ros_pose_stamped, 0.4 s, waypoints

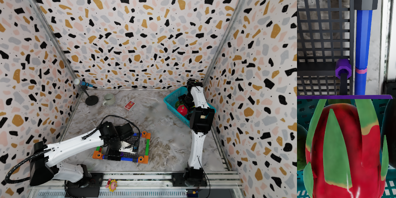R 467 -347 103, 6 6 -100, -89 -45 -8, 99. L 122 103 146, -1 -1 -100, -100 9 1, 84. Camera -114 -55 889, 64 -1 -76, 0 -100 1
right_pose: {position: {x: 0.4672, y: -0.3467, z: 0.1029}, orientation: {x: -0.851, y: 0.523, z: -0.010, w: 0.041}}
right_gripper: {position: 0.0991}
left_pose: {position: {x: 0.1220, y: 0.1035, z: 0.1456}, orientation: {x: 0.674, y: -0.739, z: 0.002, w: 0.007}}
left_gripper: {position: 0.0836}

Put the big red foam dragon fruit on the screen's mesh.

right_pose: {position: {x: 0.4672, y: -0.3467, z: 0.0829}, orientation: {x: -0.851, y: 0.523, z: -0.018, w: 0.032}}
right_gripper: {position: 0.1000}
left_pose: {position: {x: 0.1220, y: 0.1035, z: 0.1436}, orientation: {x: 0.671, y: -0.741, z: 0.004, w: 0.007}}
left_gripper: {position: 0.0723}
